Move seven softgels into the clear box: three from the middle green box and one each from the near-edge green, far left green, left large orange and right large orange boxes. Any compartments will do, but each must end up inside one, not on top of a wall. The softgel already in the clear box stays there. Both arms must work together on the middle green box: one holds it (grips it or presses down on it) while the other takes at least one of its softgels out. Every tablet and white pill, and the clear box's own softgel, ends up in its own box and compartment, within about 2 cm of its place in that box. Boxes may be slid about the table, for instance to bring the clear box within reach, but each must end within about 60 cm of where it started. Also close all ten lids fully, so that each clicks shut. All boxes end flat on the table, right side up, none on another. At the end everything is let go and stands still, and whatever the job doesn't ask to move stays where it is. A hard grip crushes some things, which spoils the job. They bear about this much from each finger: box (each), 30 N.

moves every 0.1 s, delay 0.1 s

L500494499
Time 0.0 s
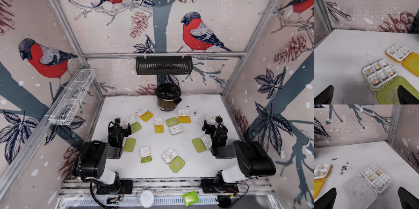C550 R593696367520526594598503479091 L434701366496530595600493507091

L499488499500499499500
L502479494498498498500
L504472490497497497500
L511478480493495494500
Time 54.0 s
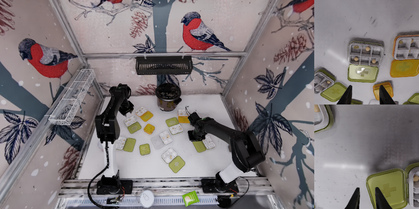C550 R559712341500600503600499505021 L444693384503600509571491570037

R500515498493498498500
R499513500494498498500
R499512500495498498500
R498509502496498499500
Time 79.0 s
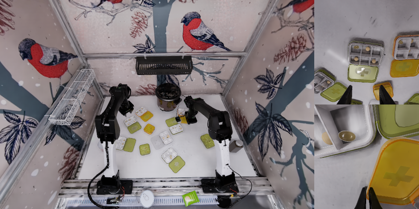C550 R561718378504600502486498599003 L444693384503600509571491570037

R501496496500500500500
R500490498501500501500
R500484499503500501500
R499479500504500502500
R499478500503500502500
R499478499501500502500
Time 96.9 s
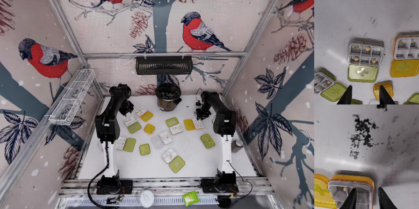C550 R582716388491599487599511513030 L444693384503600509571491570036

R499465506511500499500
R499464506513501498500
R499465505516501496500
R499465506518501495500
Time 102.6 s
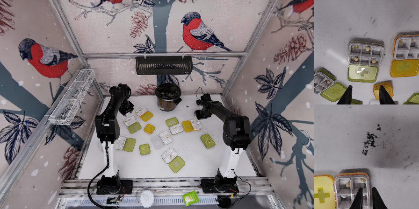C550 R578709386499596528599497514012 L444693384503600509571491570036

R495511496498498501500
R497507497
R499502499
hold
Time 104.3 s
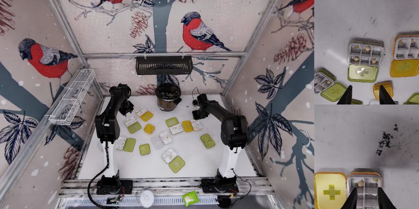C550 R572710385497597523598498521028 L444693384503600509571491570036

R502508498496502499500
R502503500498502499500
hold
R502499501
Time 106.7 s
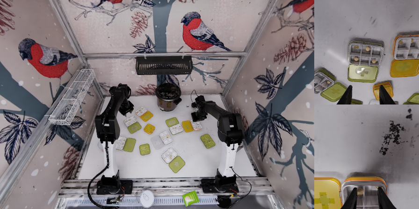C550 R572716384499599516598498519028 L444693384503600509571491570036

hold
R502499500500501500500
R504499501
R506498501501502500500
R507498501
R506499501
R504499500
R503499500
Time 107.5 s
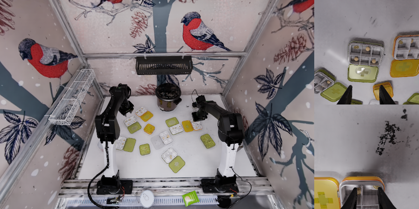C550 R573716385499599516598498518028 L444693384503600509571491570036

R502499500
R502499500
R502500500
R502502500
R501503500499501500500
R500504499
R500505499
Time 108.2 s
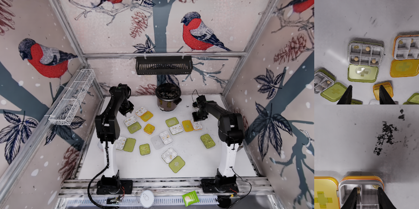C550 R574716385499599516598498517028 L444693384503600509571491570036

R500505499
R500505499
R500505499
R500505499
R500505499
R500504499
R500502500
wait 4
R500501500500500500487
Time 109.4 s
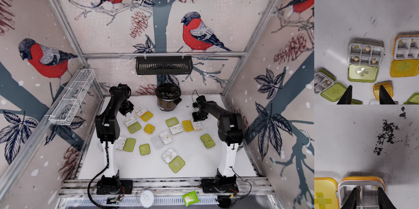C550 R574717385499599516599498517028 L444693384503600509571491570036

R500501500500500500487
R499501499499499500492
R498502499
R499502499
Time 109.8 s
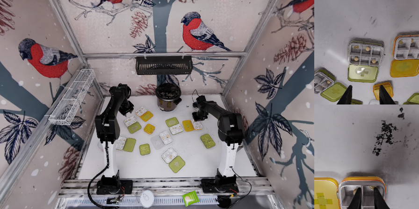C550 R574717385499599516599498517016 L444693384503600509571491570036

R499501499
R499501499500499500508
R499501498500500500508
R499501499500500500505
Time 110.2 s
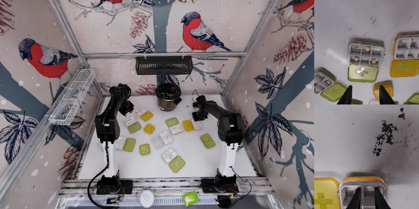C550 R574717385499599516599498517023 L444693384503600509571491570036

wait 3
R500498499
R500495500501500500500
R500487501503500500500
R500479503505500501500
R501473504507500500500
R501468505508500500500
R502467505509501499500
R504466505509502497500
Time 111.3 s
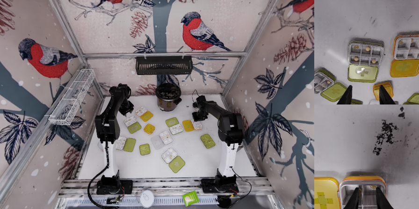C550 R574716385499599517599498517023 L444693384503600509571491570036

R505469503508503495500
R506472502507504494500
R503476502506503496500
R500479501505502497500
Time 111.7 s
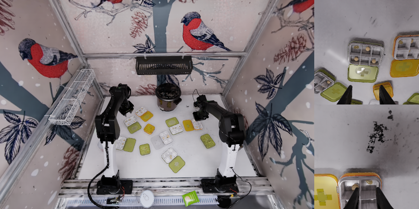C550 R576714385505598518599493515023 L444693384503600509571491570036

R499483502504501499500
R498488502503500499500
R498489503
R498491503
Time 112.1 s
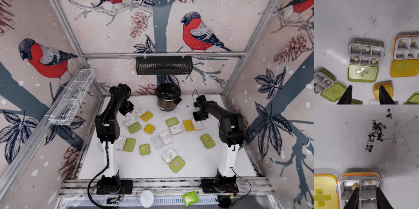C550 R576714385505598518599492514023 L444693384503600509571491570036

R498491503502500499488
R498491503502500499488
R498491503503500500493
R498490503
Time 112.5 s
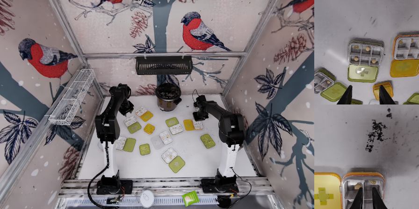C550 R576714385506598518599492514012 L444693384503600509571491570036

R498490503
R498491503
R498491503
R499491503
R500491503
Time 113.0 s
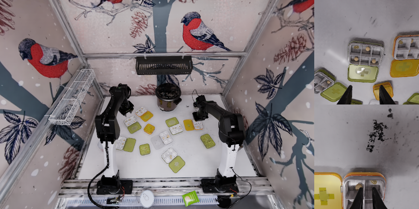C550 R576714384506598518599491515012 L444693384503600509571491570036

R500491503
R500492503
R500494502
R500497502
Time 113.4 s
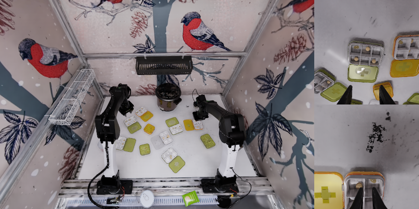C550 R576712385506598520599491514012 L444693384503600509571491570036

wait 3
R500497500
R500493500
R502490499501501500500
R503488499503502500500
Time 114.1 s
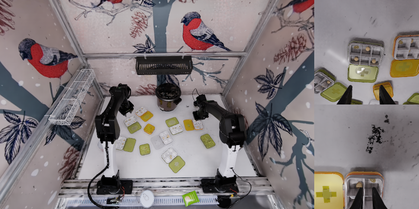C550 R576712385506598521599491514012 L444693384503600509571491570036

R505488498506503501500
R507492496508504501500
R507500496506504501500
R505503500505503500500
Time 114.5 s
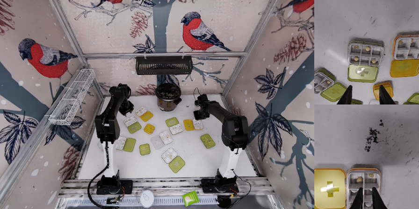C550 R576708383505596527599491512012 L444693384503600509571491570036

R504508503502502500500
R504512502
R504513501499501500500
R504514499497501500500
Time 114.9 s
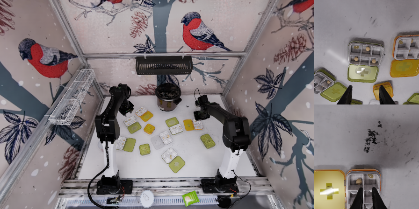C550 R576709385505595530599491510012 L444693384503600509571491570036

R504514498497501500500
R504514498497501500500
R504514498497501500500
R504514498496501500500
R505514497496501500500
R504514497496501500500
R504513497496501500500
R501510498
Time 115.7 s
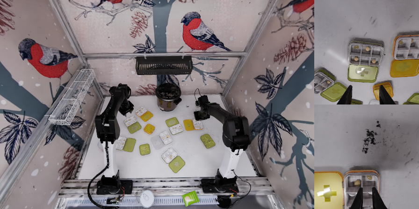C550 R577711385506596528599491510012 L444693384503600509571491570036

R500506498
hold
hold
hold
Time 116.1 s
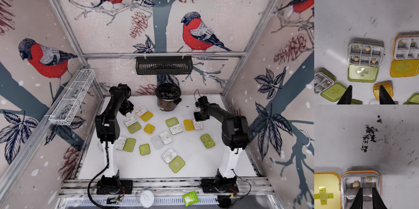C550 R577712384506596527599491510012 L444693384503600509571491570036

R500500500
R500501500499500500500
R501503501497501500500
R501505501496501500500
R501505502495502499500
R502504502495502499500
R502503502495502499500
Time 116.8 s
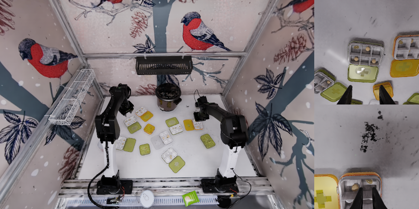C550 R577714385506597523599492508012 L444693384503600509571491570036

R502503502495502499500
R502503500495501499500
R502502500496501499500
R502501499497501499500
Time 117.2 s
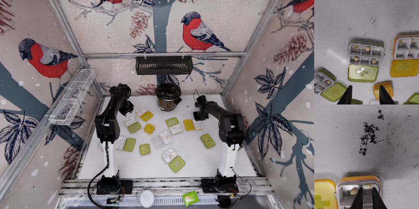C550 R578716386507598518599492508012 L444693384503600509571491570036

R502499499
R502499500
R502498501
R502498501
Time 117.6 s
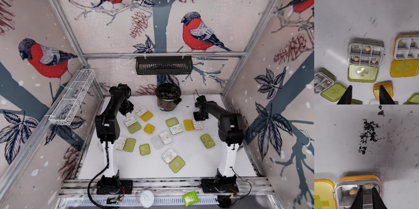C550 R578716385507598517599492507012 L444693384503600509571491570036

R502498501
hold
hold
hold
